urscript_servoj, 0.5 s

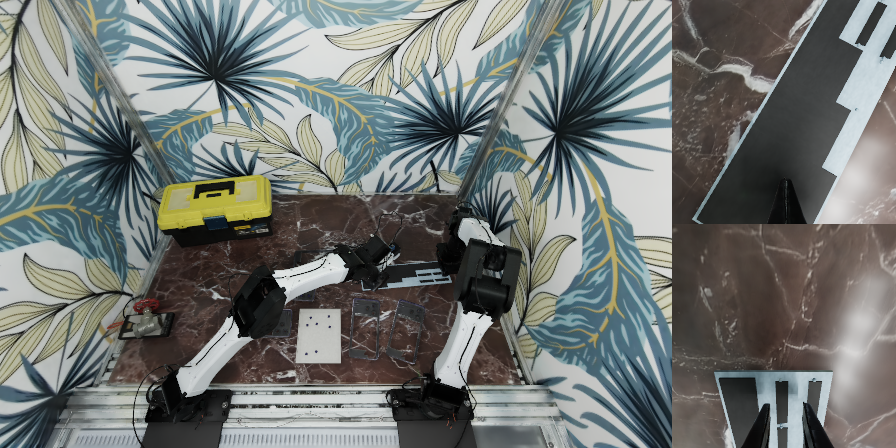R joints -18 119 87 -57 1 67, 373 -420 27, 0 -2 -100, -100 -9 0, 22. L joints -56 146 124 -36 -1 -2, 355 -203 25, 30 -43 -85, -81 -59 1, 0. Camera -110 -61 878, 62 -1 -78, -1 -100 0
servoj([-0.3070, 2.0765, 1.5208, -0.9992, 0.0220, 1.1769]) # right
rq_move(195) # right
servoj([-0.9700, 2.5503, 2.1686, -0.6223, -0.0148, -0.0278]) # left
rq_move(255) # left

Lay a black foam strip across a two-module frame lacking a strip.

servoj([-0.3026, 2.0939, 1.5235, -0.9993, 0.0017, 1.1904]) # right
servoj([-0.9643, 2.5661, 2.2004, -0.5996, -0.0090, -0.0153]) # left
